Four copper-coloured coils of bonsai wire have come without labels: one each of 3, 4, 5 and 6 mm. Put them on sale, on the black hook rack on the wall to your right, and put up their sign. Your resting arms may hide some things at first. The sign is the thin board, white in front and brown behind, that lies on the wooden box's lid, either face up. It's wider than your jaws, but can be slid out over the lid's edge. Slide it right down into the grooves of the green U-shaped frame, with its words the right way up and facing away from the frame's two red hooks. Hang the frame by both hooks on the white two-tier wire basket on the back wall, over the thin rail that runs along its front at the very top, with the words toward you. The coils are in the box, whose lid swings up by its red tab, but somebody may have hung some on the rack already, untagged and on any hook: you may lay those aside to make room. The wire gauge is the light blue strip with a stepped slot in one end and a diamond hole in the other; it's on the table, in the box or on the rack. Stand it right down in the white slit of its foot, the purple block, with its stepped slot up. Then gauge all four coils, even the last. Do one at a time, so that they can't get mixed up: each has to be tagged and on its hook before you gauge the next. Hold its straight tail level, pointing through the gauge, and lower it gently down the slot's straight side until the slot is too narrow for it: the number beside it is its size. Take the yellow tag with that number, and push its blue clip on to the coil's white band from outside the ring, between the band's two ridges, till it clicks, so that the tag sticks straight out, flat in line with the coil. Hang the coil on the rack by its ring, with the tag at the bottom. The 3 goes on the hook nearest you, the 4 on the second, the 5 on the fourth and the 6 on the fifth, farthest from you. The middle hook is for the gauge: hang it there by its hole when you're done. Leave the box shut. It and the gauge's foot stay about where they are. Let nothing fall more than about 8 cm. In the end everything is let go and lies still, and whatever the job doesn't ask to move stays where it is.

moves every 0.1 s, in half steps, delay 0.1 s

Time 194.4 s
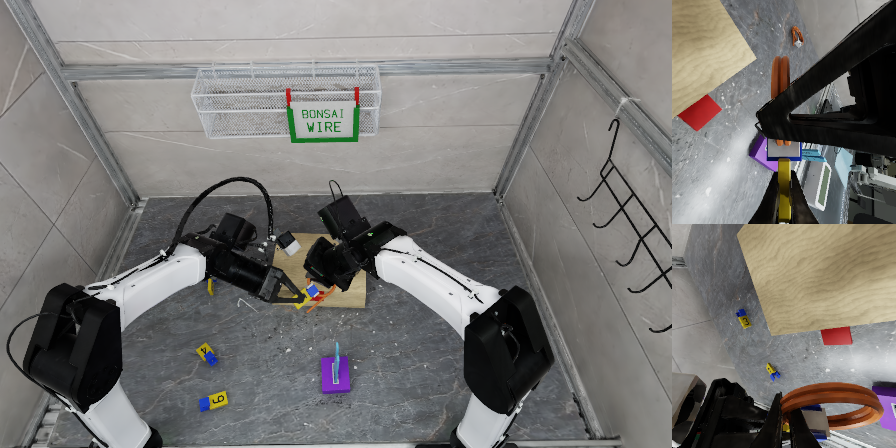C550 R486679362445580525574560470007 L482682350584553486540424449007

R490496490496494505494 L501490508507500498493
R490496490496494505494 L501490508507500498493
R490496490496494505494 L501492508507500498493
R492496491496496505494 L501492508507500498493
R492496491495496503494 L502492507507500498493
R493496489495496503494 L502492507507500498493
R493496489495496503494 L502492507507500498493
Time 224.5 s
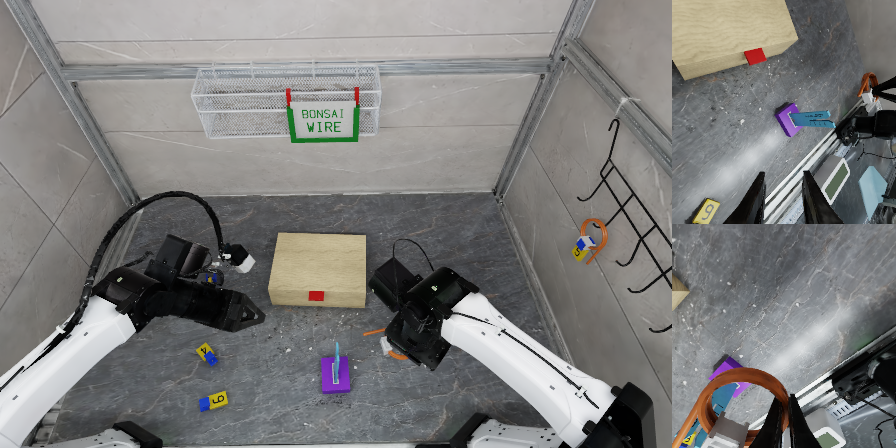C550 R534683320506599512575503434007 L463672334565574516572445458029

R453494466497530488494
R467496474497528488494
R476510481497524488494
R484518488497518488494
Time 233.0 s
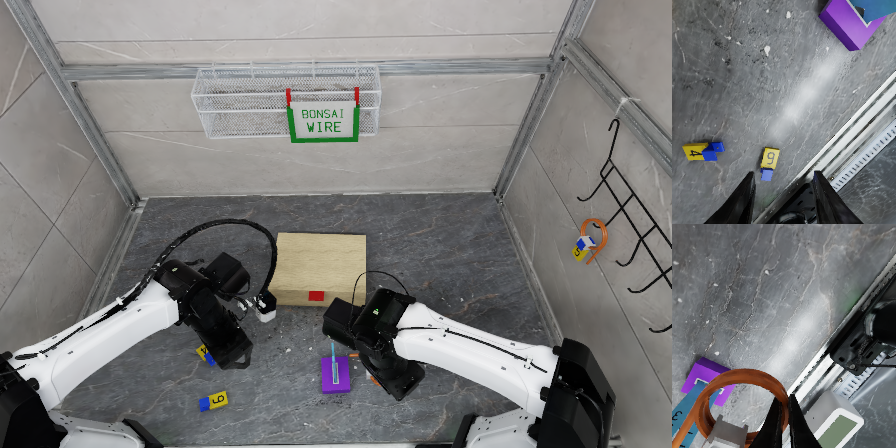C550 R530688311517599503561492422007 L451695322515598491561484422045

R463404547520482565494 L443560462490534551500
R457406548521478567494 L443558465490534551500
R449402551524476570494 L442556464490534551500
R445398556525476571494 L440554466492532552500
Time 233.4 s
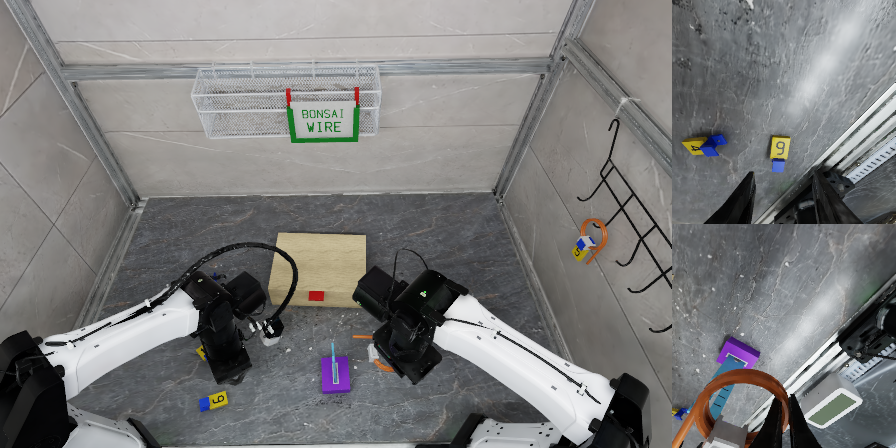C550 R530680314493600503563506423007 L446703317493599488549493413045

R444394558528474574494 L442554467492532552500
R443388559532474576494 L452536477495524539500
R444384558534474576494 L462520487496514528500
R442378557537474575494 L469506494498506519500
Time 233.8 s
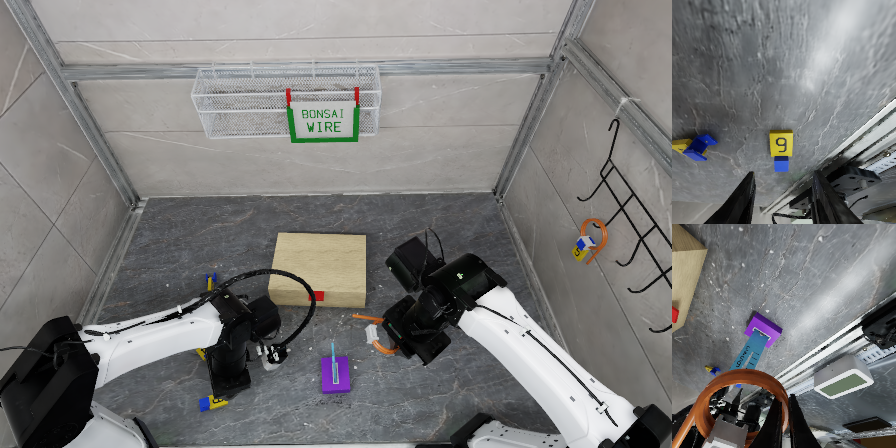C550 R527672319467594502562523425007 L443709314477596488538498408045

R445374556540474575494 L472504493498504516500
R453394547540478559494 L473504489496504515500
R454398545539478557494 L474504487493504515500
R458402543539480551494 L477502487494502513500
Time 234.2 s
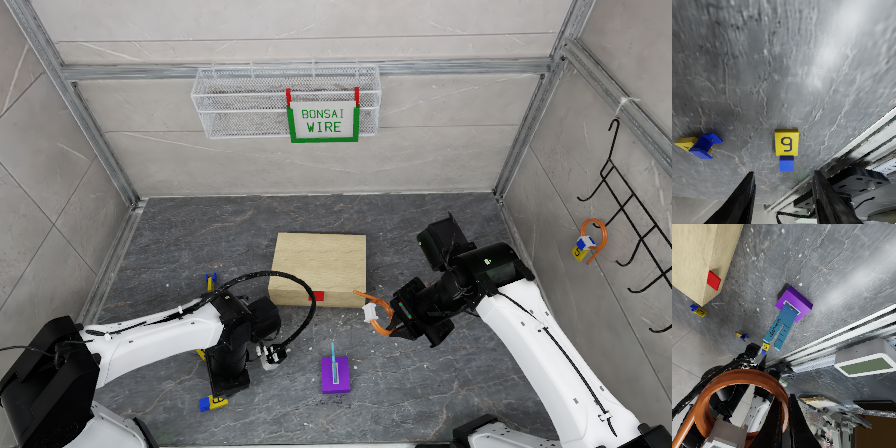C550 R524664323445584502557539428007 L442710314475596489537500407045

R462398549540482552494 L482502488494502511500
R468408544541486542494 L486500492497500508500
R470412538540486539494 L492498494
R473414534541488535494 L495500496
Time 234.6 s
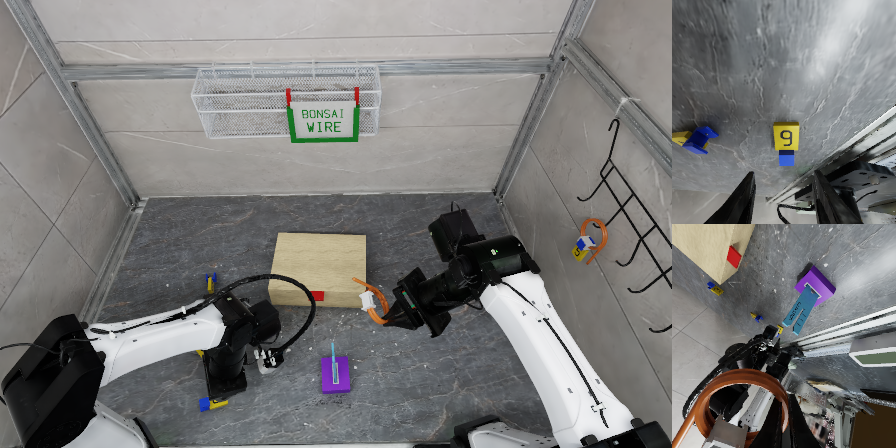C550 R521660325433574500553548430007 L439710313470595488536499407045

R477414538540490534494
R479416537541490532494
R479416537539490531494
R478418534539490531494
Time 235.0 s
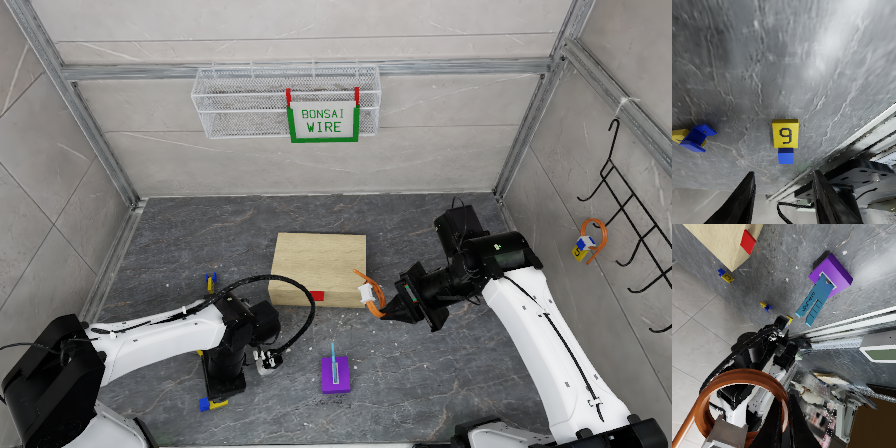C550 R520656327427568500549553431007 L439710313470594487536499407045

R480420532540490529494
R483426528539492525494
R485430526539494521494
R487434526539494518494
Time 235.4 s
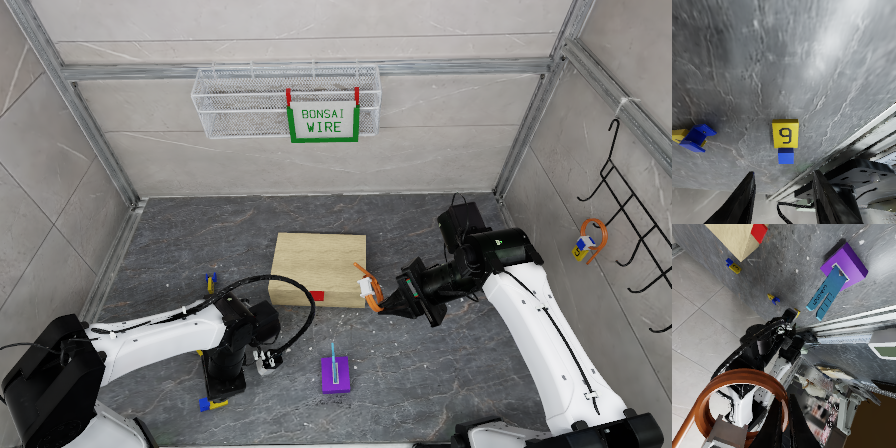C550 R519654328423563500547557432007 L439710313470594487536499407045

R487436526539494515494
R490436525539496515494
R490438525537496514494
R491446521533496513494
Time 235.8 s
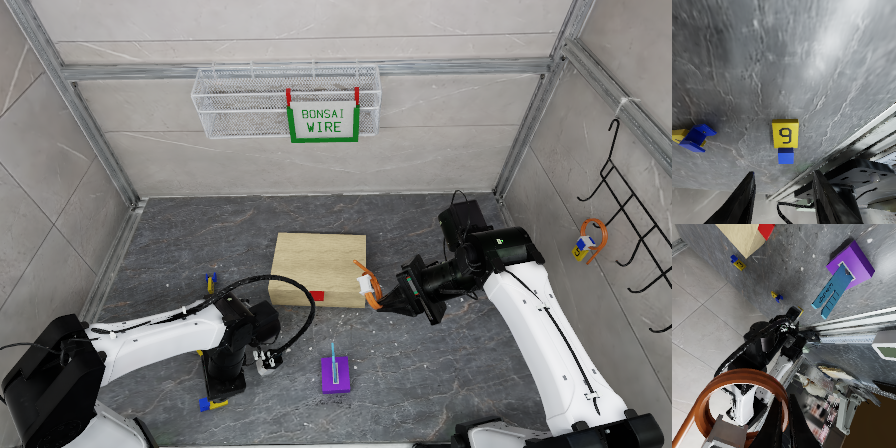C550 R518651330421561502545561435007 L439710313470594487536499407045

R493462515525498510494
R495476509518498506494
R498488506510500503494
R501496506
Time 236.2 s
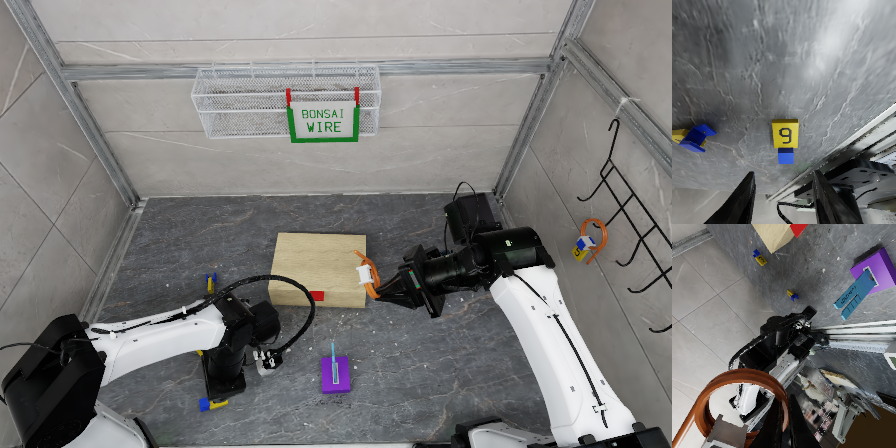C550 R517646331418557507543570443007 L439710313469594487536499407045

R500500503
hold
hold
hold
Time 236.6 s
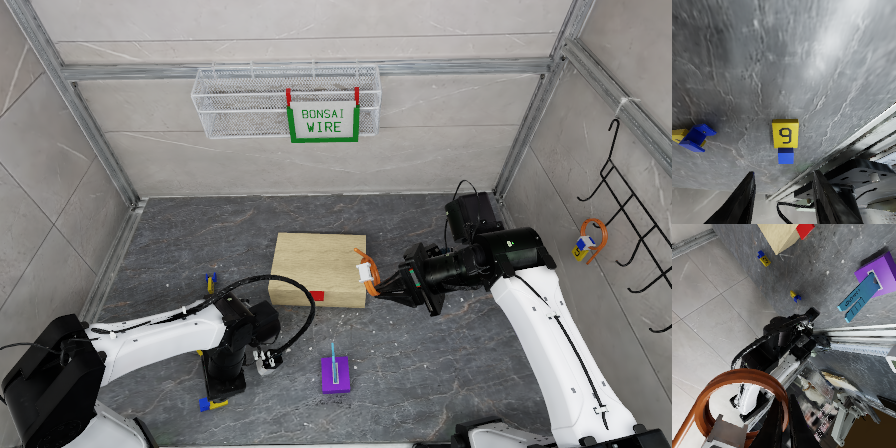C550 R517646332418556508543571444007 L439710313469594487537499407045

hold
L494520498
L489536494501498496500
L488536496
L496530502502500494500
L503526510506500492500
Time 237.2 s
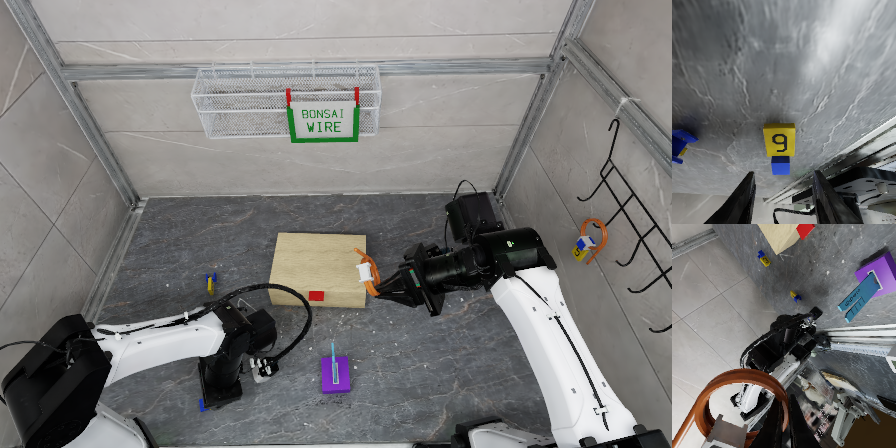C550 R517646332418556508543571444007 L436715311469594486537499407045

L504518508505500494500
L501518506
L501516508
L499514507
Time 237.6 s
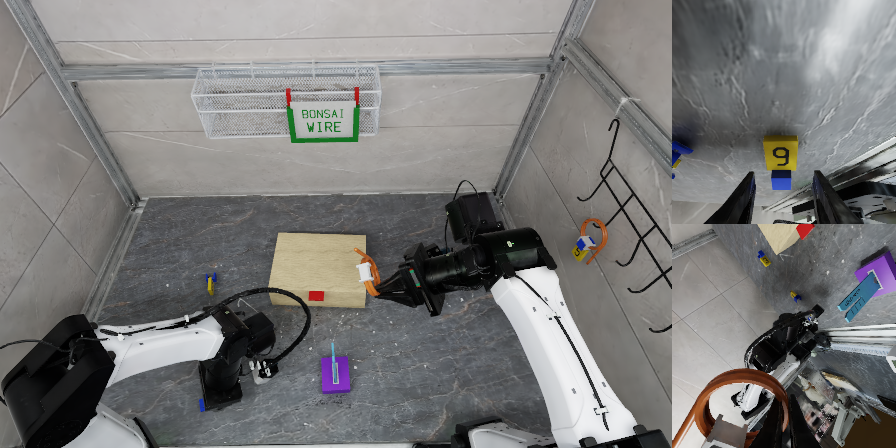C550 R517646332418556508543571444007 L436718311470595488538500407045

L499514504
L499514504
L499514504
L498514503
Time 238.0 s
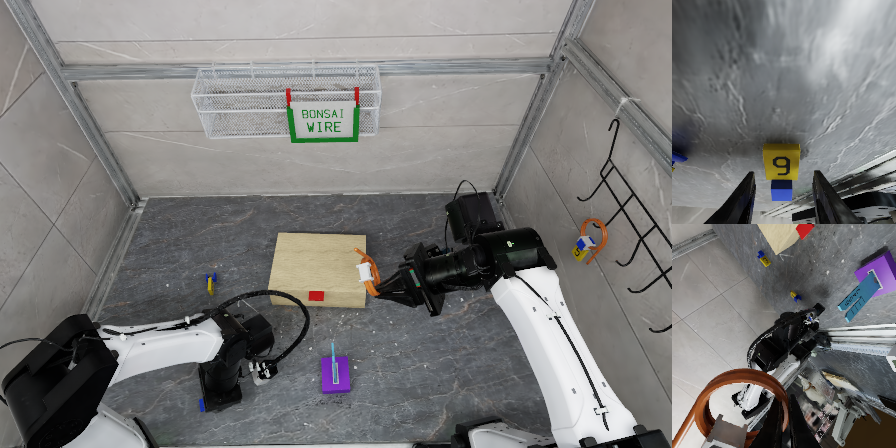C550 R517646332418556508543571444007 L436720311471595488538500408045

L498516503
L498514503
L499510504
L502506507
